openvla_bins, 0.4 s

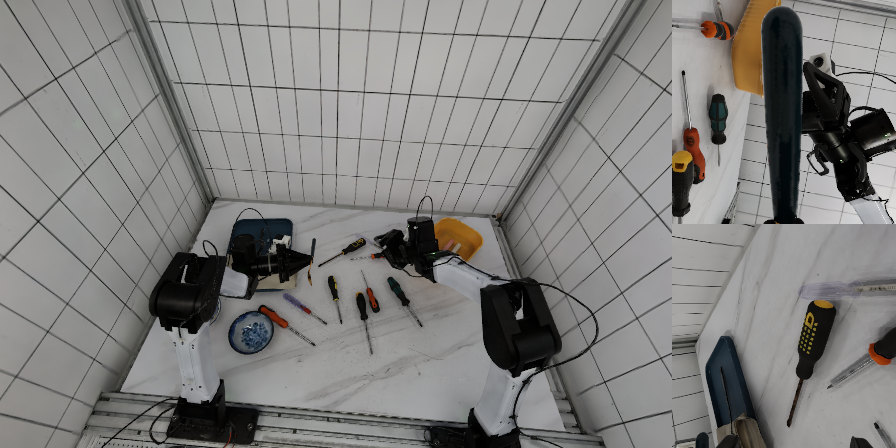R 140 66 932, -49 -9 86, 48 80 36, 50. L -81 104 884, 97 -10 21, 5 -79 -61, 5. Camera 857, 2 -67 -74

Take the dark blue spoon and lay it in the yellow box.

85 133 118 144 89 143 137 128 128 129 128 128 128 0
